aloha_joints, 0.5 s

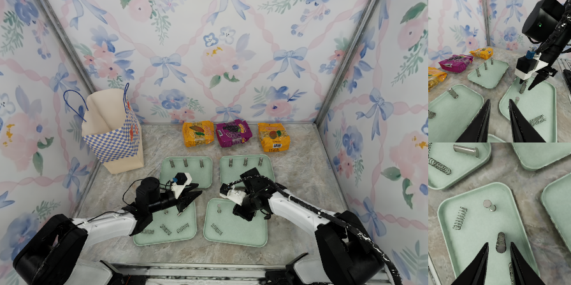R joints 27 80 43 -30 -16 -32, 242 -128 62, 19 42 -89, 89 -46 -2, 35. L joints -33 84 29 38 30 8, 284 21 151, 42 -87 -25, -90 -44 2, 30. Camera -103 -56 878, 64 1 -76, -3 -100 -3
[-0.573, 1.461, 0.510, 0.663, 0.523, 0.145, 0.32, 0.473, 1.399, 0.750, -0.530, -0.278, -0.567, 0.38]

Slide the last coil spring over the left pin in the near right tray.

[-0.573, 1.461, 0.510, 0.663, 0.523, 0.145, 0.33, 0.859, 1.282, 0.864, -0.703, -0.009, -0.031, 0.39]
